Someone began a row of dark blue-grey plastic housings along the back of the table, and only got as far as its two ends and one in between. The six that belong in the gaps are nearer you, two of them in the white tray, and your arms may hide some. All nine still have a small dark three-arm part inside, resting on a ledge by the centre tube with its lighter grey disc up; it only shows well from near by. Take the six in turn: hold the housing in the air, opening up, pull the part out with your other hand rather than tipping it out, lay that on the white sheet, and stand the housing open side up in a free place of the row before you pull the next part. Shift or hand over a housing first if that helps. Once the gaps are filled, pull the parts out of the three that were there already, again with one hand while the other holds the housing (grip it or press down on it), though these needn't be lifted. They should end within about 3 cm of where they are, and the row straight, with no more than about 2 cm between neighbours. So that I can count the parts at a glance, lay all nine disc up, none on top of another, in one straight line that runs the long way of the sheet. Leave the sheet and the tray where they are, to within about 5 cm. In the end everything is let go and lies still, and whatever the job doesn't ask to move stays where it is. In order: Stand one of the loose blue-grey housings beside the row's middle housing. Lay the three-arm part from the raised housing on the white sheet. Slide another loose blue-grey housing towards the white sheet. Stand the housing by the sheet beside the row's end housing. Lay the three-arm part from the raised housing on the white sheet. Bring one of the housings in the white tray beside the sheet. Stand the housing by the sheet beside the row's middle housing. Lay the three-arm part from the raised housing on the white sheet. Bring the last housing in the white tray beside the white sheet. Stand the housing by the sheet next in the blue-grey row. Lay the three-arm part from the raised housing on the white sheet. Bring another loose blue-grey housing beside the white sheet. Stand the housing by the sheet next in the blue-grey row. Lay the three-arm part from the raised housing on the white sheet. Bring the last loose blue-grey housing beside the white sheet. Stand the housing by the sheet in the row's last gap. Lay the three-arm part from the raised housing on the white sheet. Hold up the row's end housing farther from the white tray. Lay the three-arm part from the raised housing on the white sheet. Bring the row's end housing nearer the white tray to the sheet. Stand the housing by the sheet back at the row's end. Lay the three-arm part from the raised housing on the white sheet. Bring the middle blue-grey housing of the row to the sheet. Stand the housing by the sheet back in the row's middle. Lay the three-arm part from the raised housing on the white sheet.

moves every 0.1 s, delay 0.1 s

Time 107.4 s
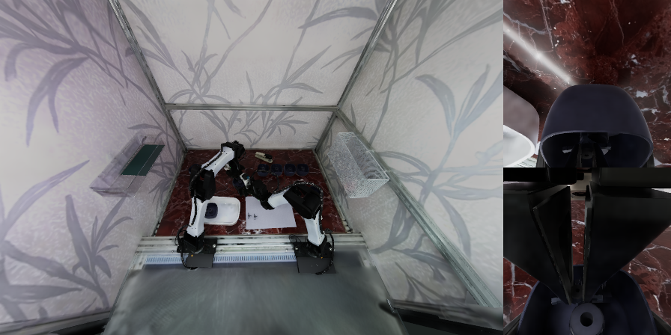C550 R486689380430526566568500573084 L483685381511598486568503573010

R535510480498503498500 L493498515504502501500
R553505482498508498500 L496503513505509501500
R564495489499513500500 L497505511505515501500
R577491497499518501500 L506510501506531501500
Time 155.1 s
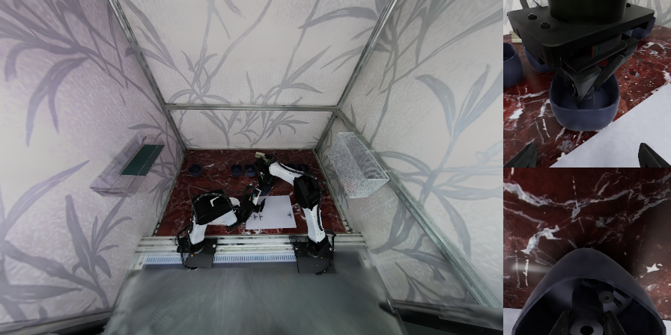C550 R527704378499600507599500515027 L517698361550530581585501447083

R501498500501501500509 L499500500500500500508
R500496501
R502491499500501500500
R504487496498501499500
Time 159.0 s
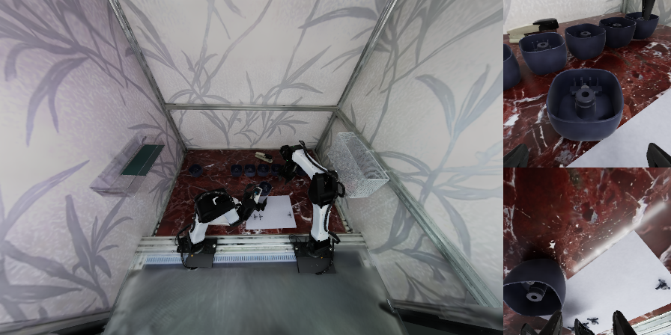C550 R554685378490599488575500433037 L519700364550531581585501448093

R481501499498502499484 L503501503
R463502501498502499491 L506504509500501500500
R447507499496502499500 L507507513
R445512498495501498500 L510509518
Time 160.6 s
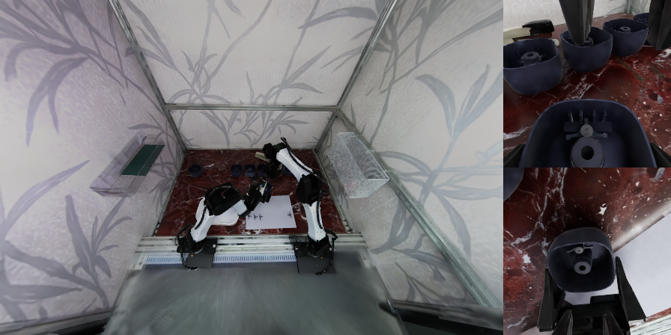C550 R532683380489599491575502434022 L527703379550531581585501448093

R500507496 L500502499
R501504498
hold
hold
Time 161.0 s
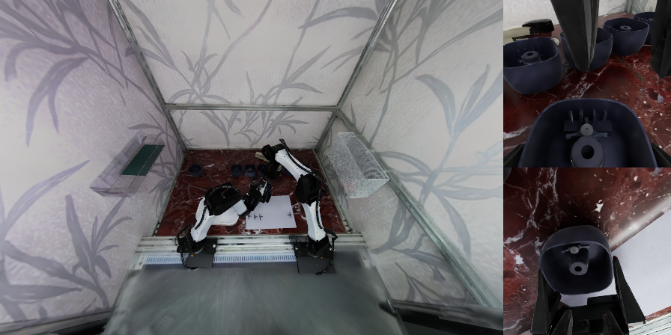C550 R531685378490599489575500434022 L527704379549531581585501448093

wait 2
L501500500500500500494
L501500500500500500494
L501500500500500500487
L501499500500500500487
L501499500500500499487
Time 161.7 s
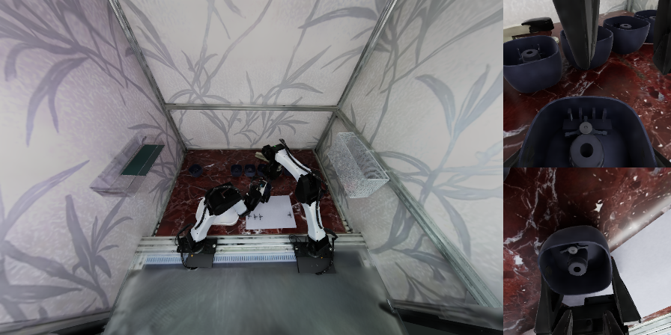C550 R531685378490599489575500434022 L527704378549531581585501448084

L500499500501500500494
L500499500501500500494
L502494499501502500494
L503490499500503499504
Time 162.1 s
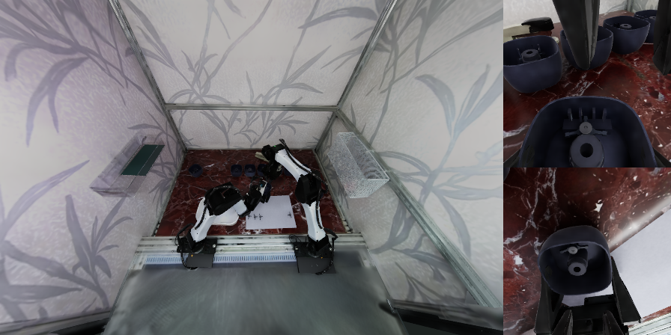C550 R531685378490599489575500434022 L527704378549531581585501448084

L504483494500507500500
L505476490500511500500
L504471485500514501500
L502467484501516500500
L499468489502512499500
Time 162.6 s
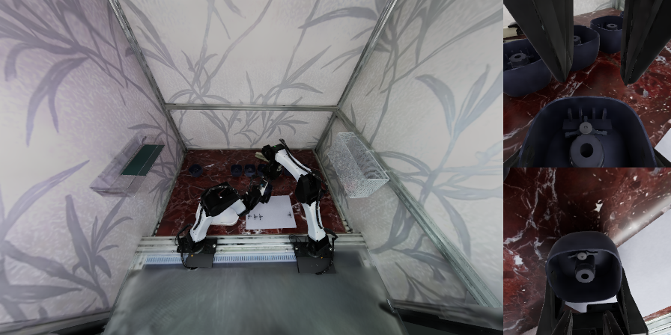C550 R531685378490599489575500434022 L529701376556534576580501440084

L497471493502508498500
L497479495502505498500
L497484496502503498500
L498487498502502498500
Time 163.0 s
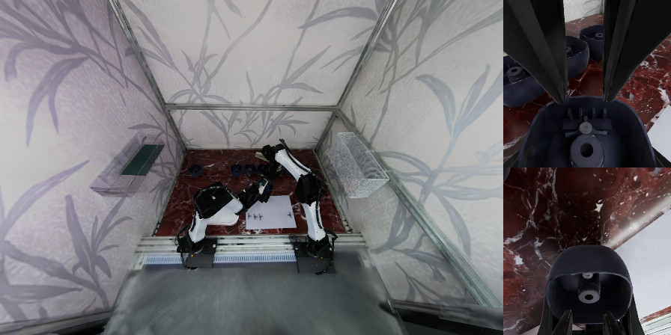C550 R531685378490599489575500434022 L528696374561534572576501435084

L498486499502501498500
L498485499503501498500
L498485499503501498500
L498485500503501497500
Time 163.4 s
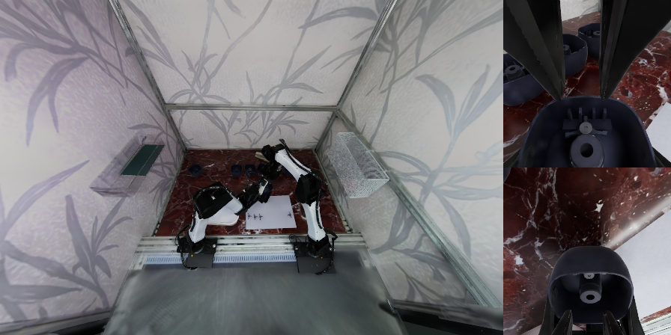C550 R531685378490599489575500434022 L528696374561534571576501434084

L499489501502501498500
L500494501
L501497500
L501498499
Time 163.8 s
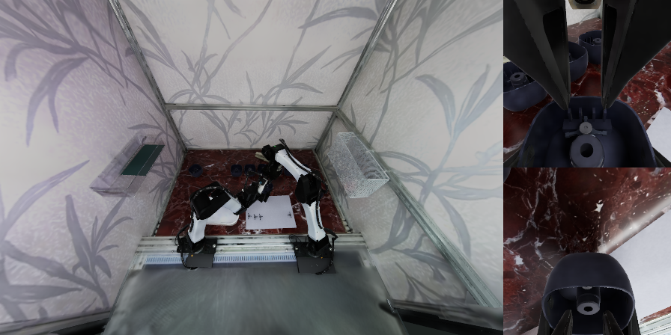C550 R531685378490599489575500434022 L528693374562532571575501434084

L501498500
L501498500
L501498500
L501498500
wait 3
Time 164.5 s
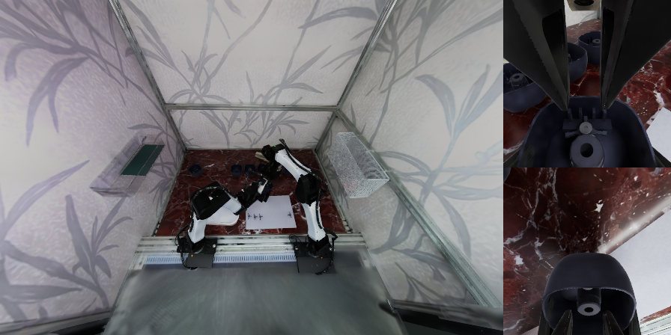C550 R531685378490599489575500434022 L528693374563532571575501434084

hold
R499501501500500501500
R497503502501500501500
R496507501
R496510500
R496511499
R496511499
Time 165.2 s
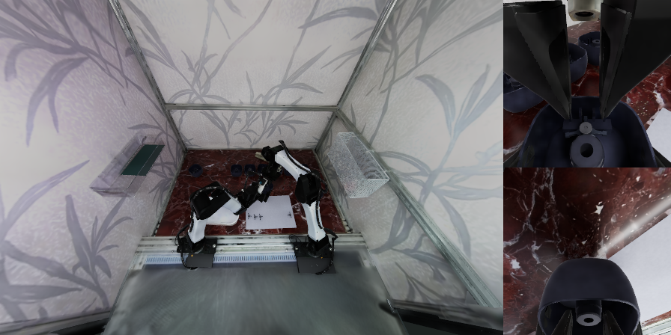C550 R531688378491599488575499433022 L528693374563532571575501434084

R496509499
R496506500503499502500
R496501502503499502500
R498498504504500502500
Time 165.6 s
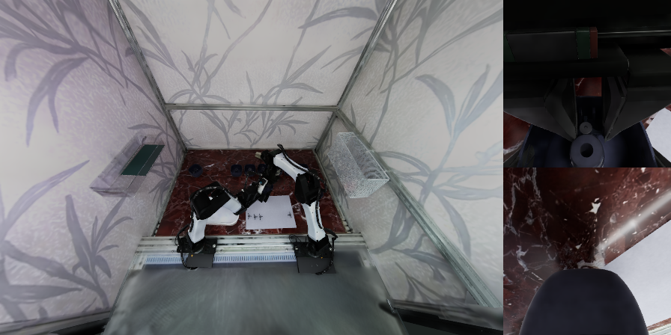C550 R531694376491598485575497434022 L528693374563532571575501433084

R499495504504500501500 L501497501
R499495503504500501500 L501497501
R500493504504500501500 L501495501
R500493504504500501500 L501495501
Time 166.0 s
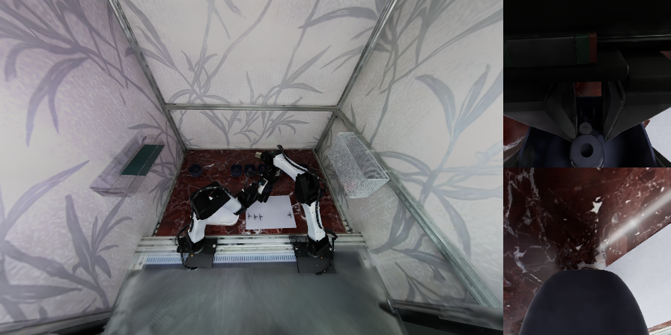C550 R531695376490598485575497434022 L527694373562534570575501433084

R500492504504500500500 L501494501502499497500
R500492504504500500500 L501494501502500497500
R500492504504500500500 L501494502502499498500
R500494504504499500500 L501495502
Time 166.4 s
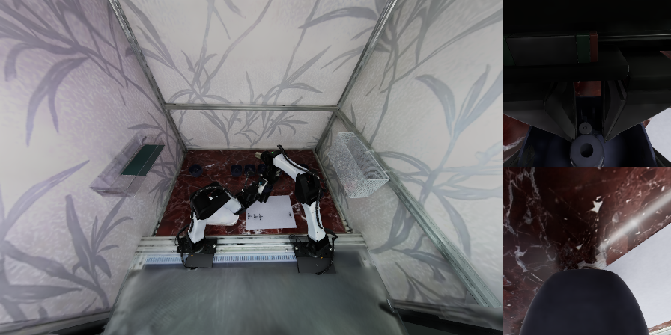C550 R530695376490598486575498433022 L528693373563532571575501433084

R501496503 L501497501
R501499502
hold
hold
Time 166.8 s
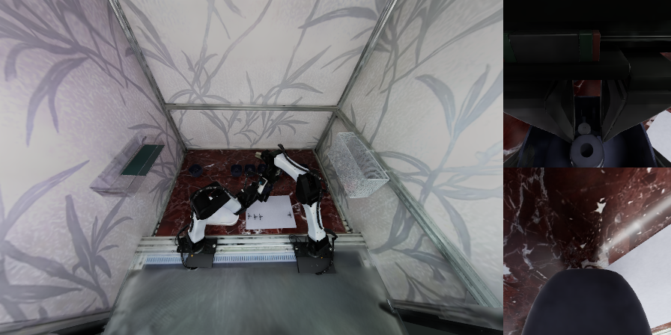C550 R530693377489599488575500434022 L528692374563531571575501434084

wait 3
R503500501
R504499502499501500500
R503499502
R502499501
R502499501
R502499501
R502499501
R502499501
R502499501
R502499501
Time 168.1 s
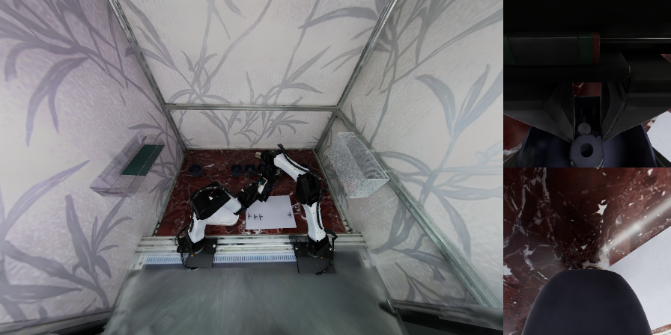C550 R530693377490599489575500434022 L528692374562531572575501434084

L500502499
L499504498
R500502499 L498504498
R500502499 L498504498
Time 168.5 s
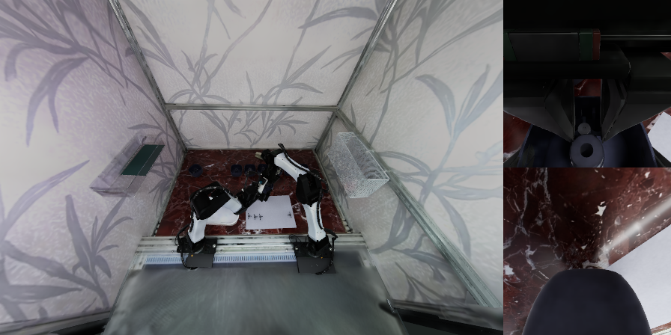C550 R531693377490599489575500433022 L528692374563530572575501434084

R499502499 L498504499
R499502499 L498504499
R499503499 L498504498
R499503500 L498504498
R499503499 L498504499
R499502500 L498504499
L499503499
